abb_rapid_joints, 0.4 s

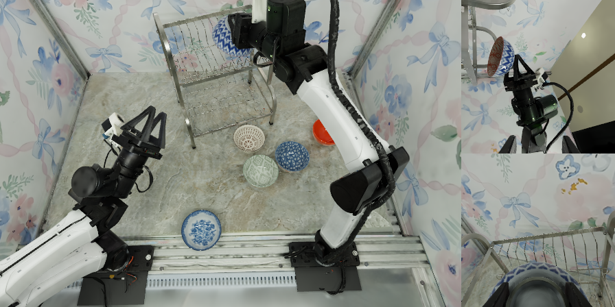R joints 28 102 115 -23 1 13, 485 -58 439, 88 43 -20, 39 -89 -23, 48. L joints -36 44 23 48 -4 -96, 247 135 376, 76 -48 43, -28 36 89, 37. Camera -105 -19 836, 48 -2 -88, -2 -100 1
T_ROB_R: MoveAbsJ [28.1,102.3,114.6,-23.1,1.1,13.0], vmax, fine, tool0;
T_ROB_R: g_MoveTo 48.1;
T_ROB_L: MoveAbsJ [-36.1,44.0,22.9,47.5,-4.2,-96.0], vmax, fine, tool0;
T_ROB_L: g_MoveTo 37.2;

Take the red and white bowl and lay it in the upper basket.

T_ROB_R: MoveAbsJ [25.2,115.3,129.8,-27.6,-0.3,3.5], vmax, fine, tool0;
T_ROB_R: g_MoveTo 30.4;
T_ROB_L: MoveAbsJ [-35.8,43.5,23.0,44.9,-4.9,-94.8], vmax, fine, tool0;
T_ROB_L: g_MoveTo 37.7;
